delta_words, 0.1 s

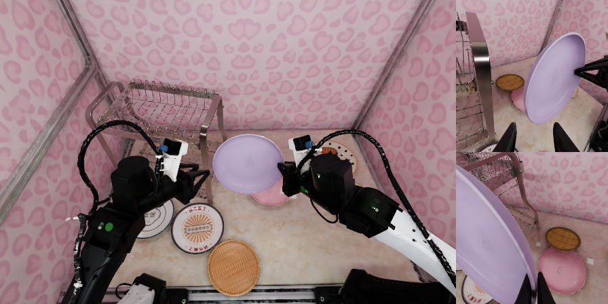R 143 541 392, -45 41 80, 89 14 43, 5. L -80 509 356, 69 29 66, 72 -27 -64, 40. Camera 895, -1 77 64, 100 1 0

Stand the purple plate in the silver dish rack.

R left 3 up 18 tipaway 2 ccw 1 tipleft 3 close 5 L right 1 up 3 near 2 tipaway 1 close 1
